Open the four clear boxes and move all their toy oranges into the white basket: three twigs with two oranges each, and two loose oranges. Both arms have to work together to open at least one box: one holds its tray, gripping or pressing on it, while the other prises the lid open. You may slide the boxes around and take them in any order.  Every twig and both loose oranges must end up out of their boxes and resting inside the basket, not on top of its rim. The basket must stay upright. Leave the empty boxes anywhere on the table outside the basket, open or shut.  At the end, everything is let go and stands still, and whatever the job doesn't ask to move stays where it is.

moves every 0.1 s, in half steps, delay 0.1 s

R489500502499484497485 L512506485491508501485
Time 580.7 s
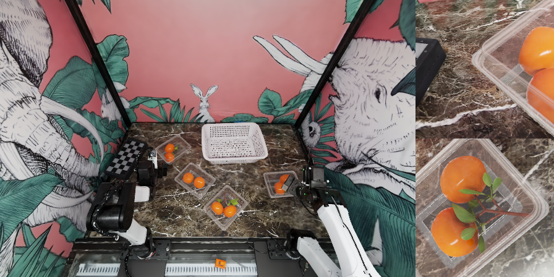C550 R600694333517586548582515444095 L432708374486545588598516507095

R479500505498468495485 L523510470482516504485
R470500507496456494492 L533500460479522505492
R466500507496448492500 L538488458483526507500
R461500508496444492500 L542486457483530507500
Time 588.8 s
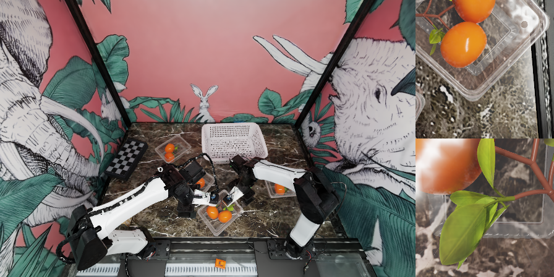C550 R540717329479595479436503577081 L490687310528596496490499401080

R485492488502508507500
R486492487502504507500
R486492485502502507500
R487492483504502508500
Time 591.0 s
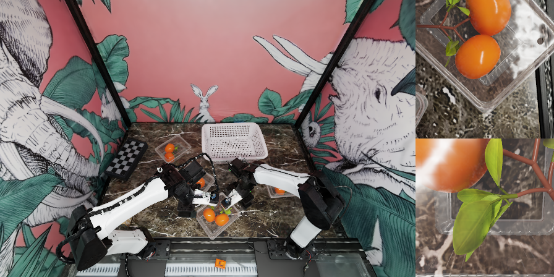C550 R539716325477595479438503579081 L490687311529596497490500401080

R515422488494494498500 L500520500
R517424512496498507500 L501522503501502498500
R529434531492502510500 L501528503
R531444540492502512500 L501530503501500496500
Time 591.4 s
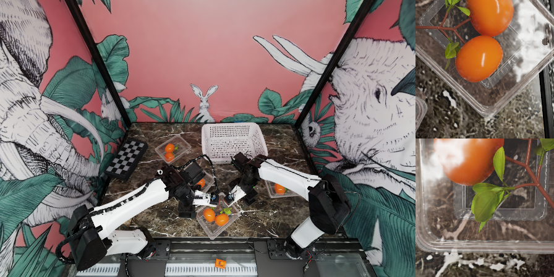C550 R540707325476594477438503578081 L490690311530596498489501401080

R534464550492504516500 L501532503
R537486553490506516500 L501530504
R542500561490508518500 L502530505
R530504548492506512500 L501524504
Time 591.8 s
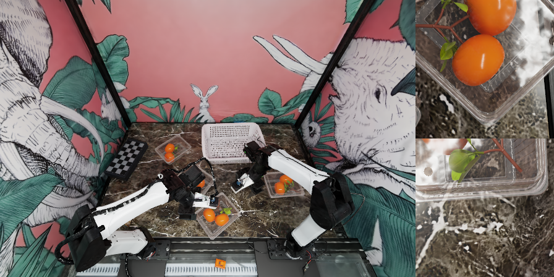C550 R546700336465591478445498584081 L490695311530595498489502401080

R531506546492506512500 L501524504498500499500
R531508545492506512500 L501526503
R534512548492508512500 L499530502
R531512538492508510500 L498530499
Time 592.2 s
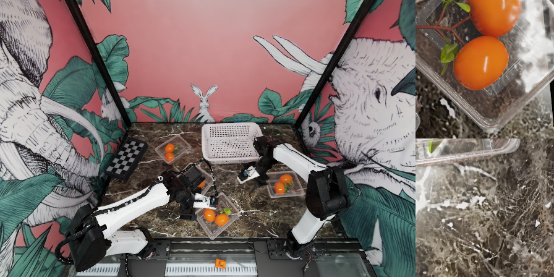C550 R552701345457588479452497588081 L491697311531595499489503401080

R522510527493504508500 L498528499494500504500
R517508523492504504500 L497526497494500504500
R516510520492504504500 L495524496494500504500
R516510516493504502500 L494522494494500504500
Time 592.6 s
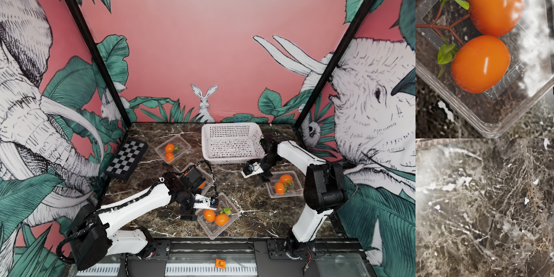C550 R556703350453586480457497590081 L491699312531595499489502401080

R515510512493502502500 L493522496494500504500
R513508513494502500500 L493520496494500504500
R513508513494502500500 L493522496494500506500
R513508511494502500500 L494522494494500506500
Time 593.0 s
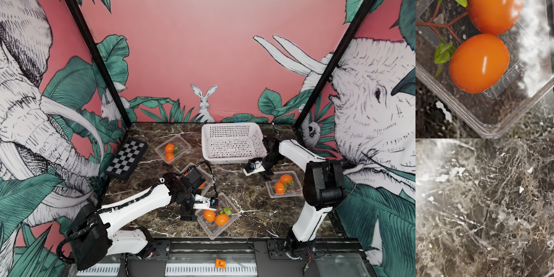C550 R559704352451585481460498591081 L491700311531595499489502401080

R512508508493502502500 L494522494494500504500
R507506504494500500500 L493520496494500504500
R504504501494500500500 L493518496494500504500
R502504501494498500500 L495514496494500504500
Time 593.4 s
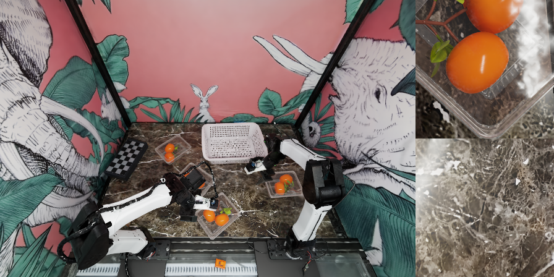C550 R560705353451585481462498592081 L490701311530595498489501401080

R501504498494498500500 L495514496494500504500
R501504498494498500500 L495514496494500504500
R501504496494498500500 L495512496
R501500496 L495508496
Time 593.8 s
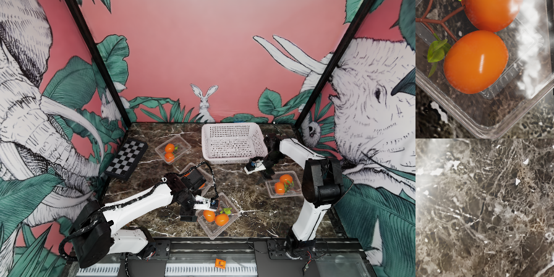C550 R560705354451585480461499592081 L490702311529596497489500401080

L497504497
hold
hold
hold
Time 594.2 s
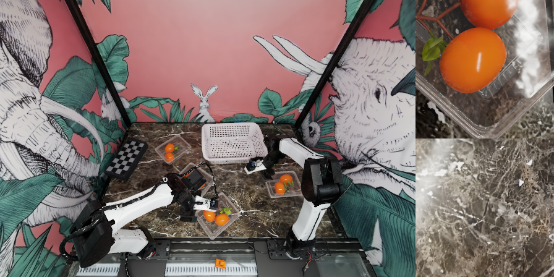C550 R560705353451584478461501592081 L490703311528596496488499401080

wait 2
L504516506504502495500
L510532514507504492500
L508550513507502492500
L512556515506500494500
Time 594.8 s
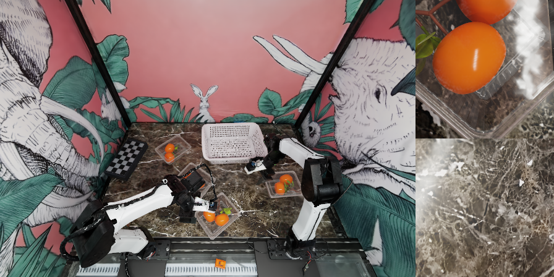C550 R560705353451584478461501592081 L489707310528596495488499401080

L513544511504498495500
L514530507503496497500
L525510507504496495500
L534502505503494497500
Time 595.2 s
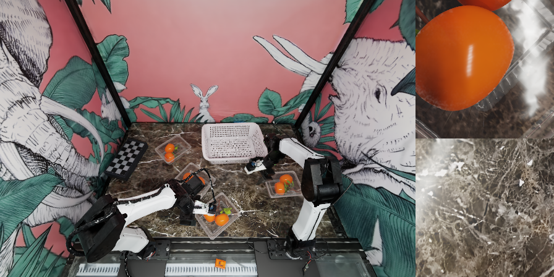C550 R560705353451584478461501592081 L489714310528596495488498401080

L542498506503494497500
L550494509503492497500
L567486521506488496500
L580484525508486496500
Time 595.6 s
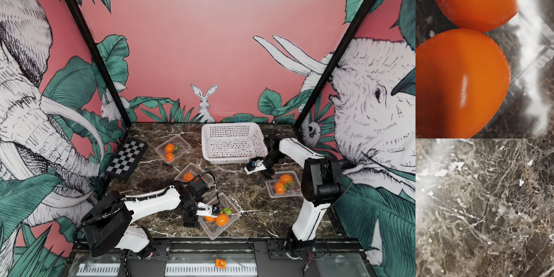C550 R560705353451584478461501592081 L493716309527596493489496401080

L594484528508486496500
L600486530508484496500
L600486530508484496500
L591488529508486496500
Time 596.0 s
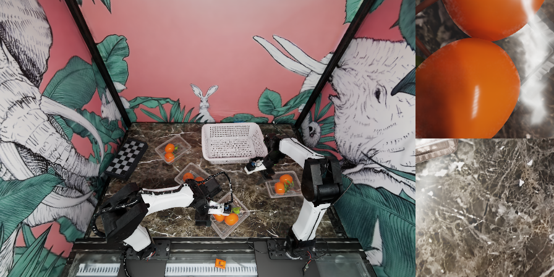C550 R560705353451584478461501592081 L506716310527596493492495400080

L574488524508488496500
L562488522510490497500
L552488520509490499500
L550488519507492498500
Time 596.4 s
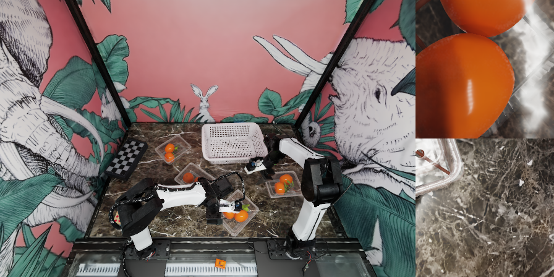C550 R560705353451584478461501592081 L515716312527596494495496400080

L545488518507494498500
L533490514507494498500
L528490512507496498500
L528490512507496498500
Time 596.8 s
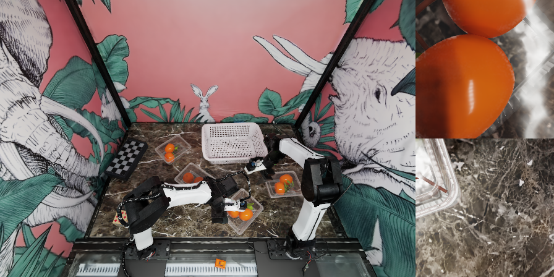C550 R560705353451584478461501592081 L520716314527596495496496400080

L531490513507498498500
L534490512507498498500
L528490510507498498500
L520490509507496498500
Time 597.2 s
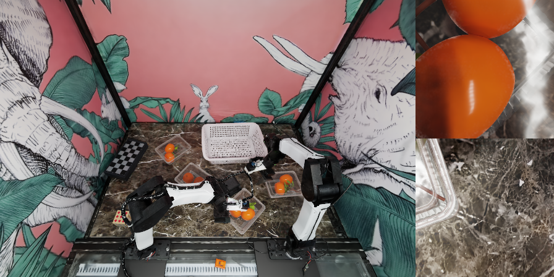C550 R560705353451584478461501592081 L523716314528596495496497400080

L514490509506496500500
L514490509506496500500
L514490509507496498500
L514490509507496498500
L512492508505498498500
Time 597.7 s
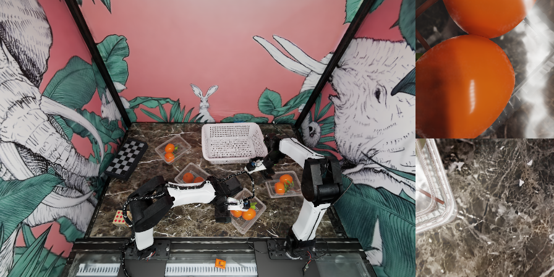C550 R560705353451584478461501592081 L524716314528596496496497400080

L510492508
L507496504
hold
hold
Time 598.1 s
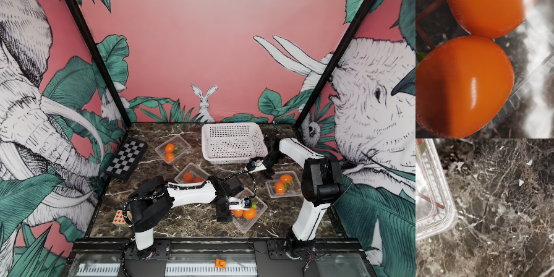C550 R560705353451584478461501592081 L525715315528596498497499400080

hold
L482498496499500504500
L463494491495502509500
L462460493497502508500
L463426496500502506500
L482390502514508496500
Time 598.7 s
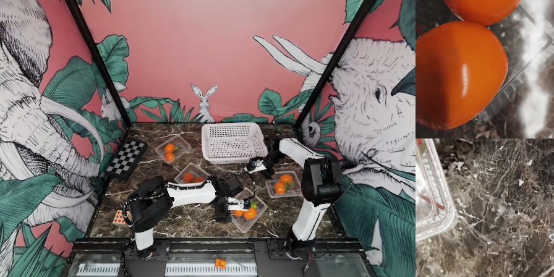C550 R560705353451584478461501592081 L523714314525597497497498400080

L497370509528514486500
L496388507536520483500
L492414499541524486500
L492440497542526489500
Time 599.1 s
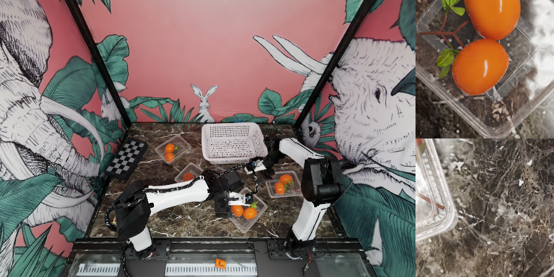C550 R560705353451584478461501592081 L524697316533594508493511401080

L494458500546526490500
L495468502546526488500
L499468504549526485500
L504464506550526483500
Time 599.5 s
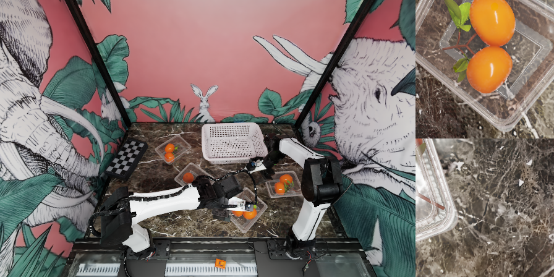C550 R560705353451584478461501592081 L524691315540589521481531407080

L508462507553526482500
L512462508553526480500
L512464508553524480500
L512462508553524480500
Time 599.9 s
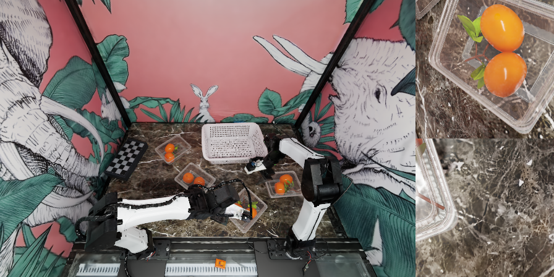C550 R560705353451584478461501592081 L525688314549580534472552419080

L514460507554524478500
L516460508554524478500
L517460506554524478500
L518460504554522478500
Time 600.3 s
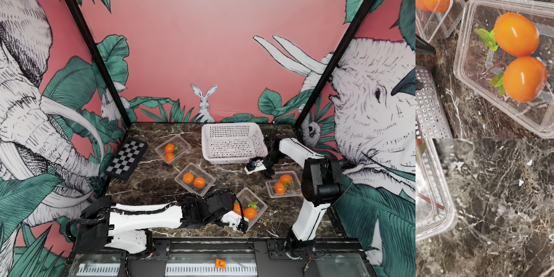C550 R560705353451584478461501592081 L526687314559568544466570438080

L516462501553522476500
L520462503555522475500
L524460504557522471500
L531458509553518468500
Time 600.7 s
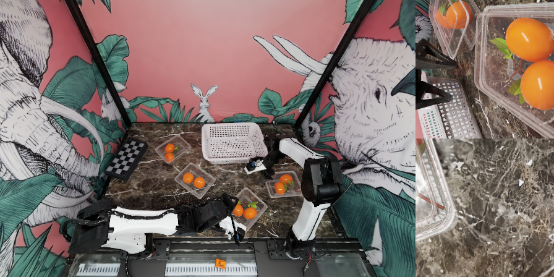C550 R560705353451584478461501592081 L528687314569553550464584460080

L535458510548516464500
L528478512534510474500
L516492510520506484500
L507496509510502489500
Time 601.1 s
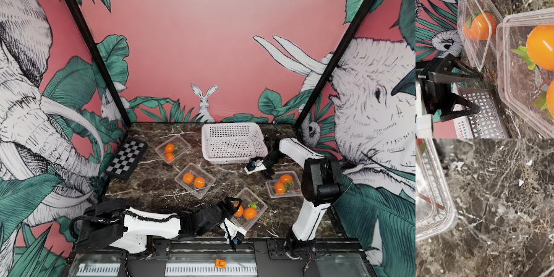C550 R560705353451584478461501592081 L533687314577537552469593479080

L501500509506500494500
L497510508
L494516506503500499500
L492516506502500501500
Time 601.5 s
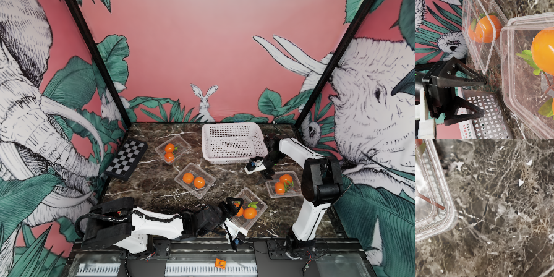C550 R560705353451584478461501592081 L534688315578535552471594481080

L492514506
L493514508500500500500
L491514507
L491510507
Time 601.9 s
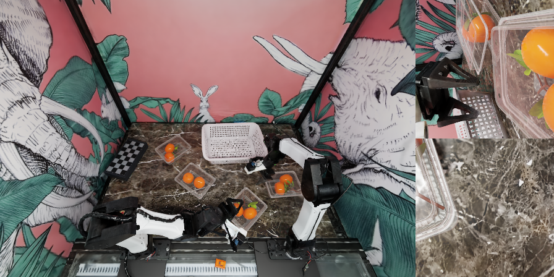C550 R560705353451584478461501592081 L534691315577536552469593481080

L492504504
L495500502
L495500502
L495500502
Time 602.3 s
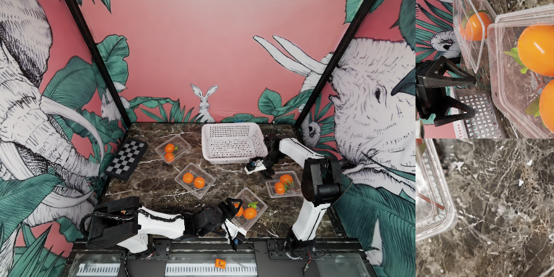C550 R560705353451584478461501592081 L534692316577537553469593480080

L495500502
hold
L500496500
L501496498
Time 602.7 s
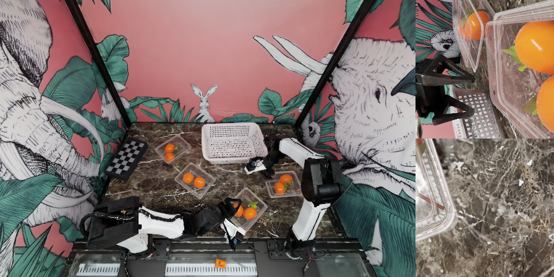C550 R560705353451584478461501592081 L533692316577536552470593480080

hold
hold
hold
L504500499501504498500
L508504501501508496500
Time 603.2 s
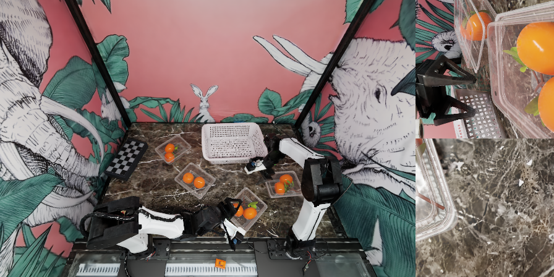C550 R560705353451584478461501592081 L533692316578536552470593481080

L506512502501506496500
L503522503
L502520501
L502516501500500500500
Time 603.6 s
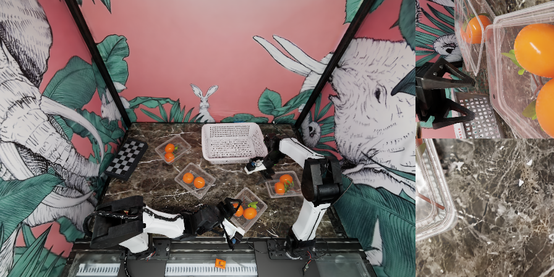C550 R560705353451584478461501592081 L533694316579534551471594482080

L504512501
L503512499
L500518500499500504500
L498520499
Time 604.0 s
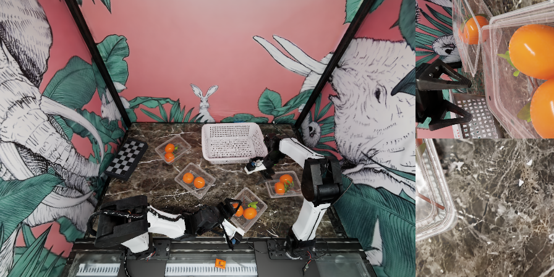C550 R560705353451584478461501592081 L534695316579534550471594482080

L500518500
L500518500
L498518499498500506500
L496518499498500506500
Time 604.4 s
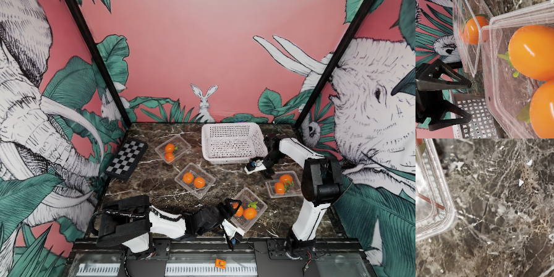C550 R560705353451584478461501592081 L534696316580533550472594482080

L496518499497500508500
L496518499497500508500
L496518499497500508500
L496518499498500506500
L496516499498500506500
L496516499498500506500
L496516499498500506500
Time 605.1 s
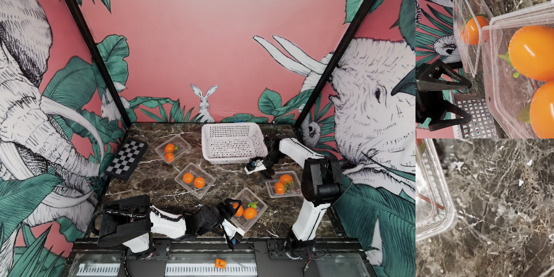C550 R560705353451584478461501592081 L534696316580533551472594482080

L496516499498500506500
L496514499498500506500
L496514499498500506500
L496514499498500506500
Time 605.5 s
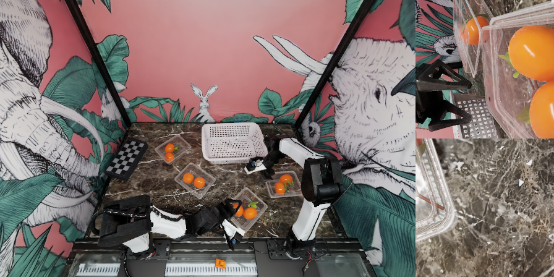C550 R560705353451584478461501592081 L534696316580533550472594482079

L496514499498500506500
L496514499498500506500
L496512499498500506500
L496510499
L496510499
L496510499
L496510499
L496510499
L496510499
L496510499
L496510499
L496508499
L496510499
L496504499
L494498498498500506500
L492488497497500508500
L489480496498498506500
L484474492
L482466492499496502500
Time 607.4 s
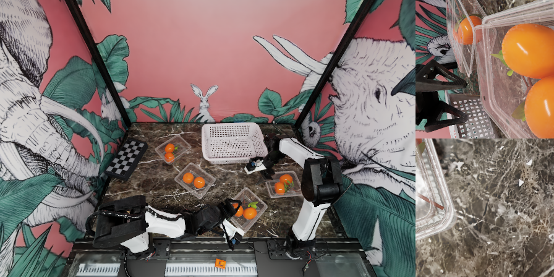C550 R560705353451584478461501592081 L533696316578538550467593481079

L476458490
L472450484503496497500
L473446480505496487500
L477438480508496475500
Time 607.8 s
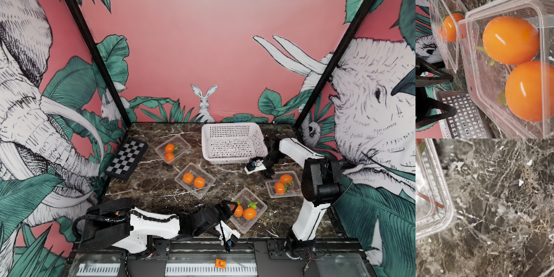C550 R560705353451584478461501592081 L527697313574546549459588479079

L487432483509494467500
L496426488509494461500
L507428492509494456500
L515432494508496452500
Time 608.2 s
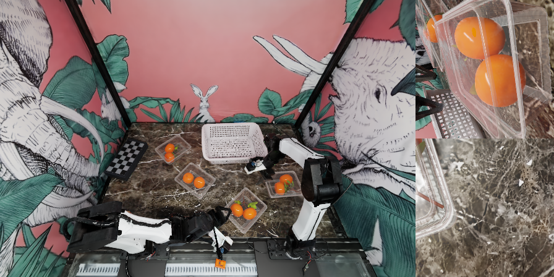C550 R560705353451584478461501592081 L521701309573549548455587480079

L524438498508496452500
L531440502507498454500
L536430506507496454500
L539424509507496456500
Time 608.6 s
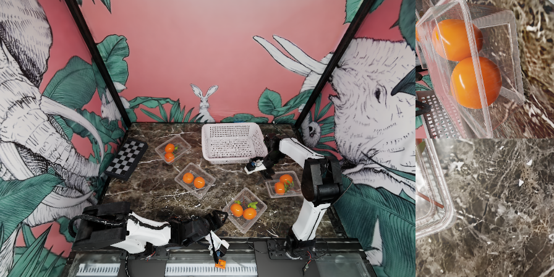C550 R560705353451584478461501592081 L519707307573549548455587480079

L539422509506498458500
L537428510507498460500
L535428510507498462500
L536428512506498464500
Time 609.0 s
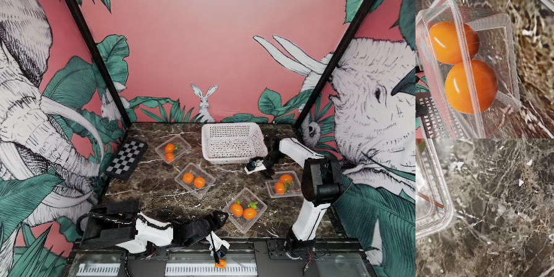C550 R560705353451584478461501592081 L519709307573548548456587480079

L539426516506498464500
L539424516506498464500
L543422517508498465500
L547414518509498463500
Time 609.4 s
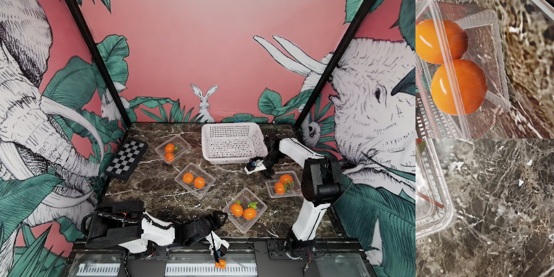C550 R560705353451584478461501592081 L519711308572550548454586479079

L549412519509498461500
L550408515510500459500
L549406513510500459500
L547404510510500459500
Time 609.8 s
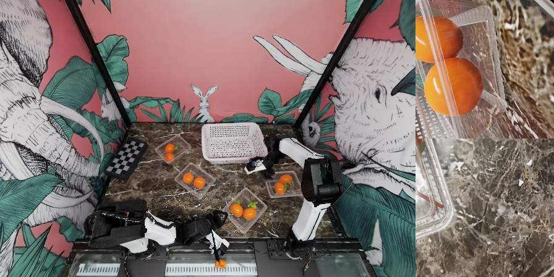C550 R560705353451584478461501592081 L519712309571551549453586478079

L547404512510500459500
L547404512510500459500
L543410511509500461500
L533424507507500467500
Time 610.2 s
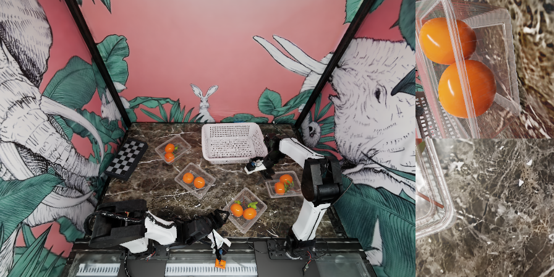C550 R560705353451584478461501592081 L521709309573547549457588479079

L523442506505500474500
L516460503504500482500
L509472503502500488500
L506484502501500492500
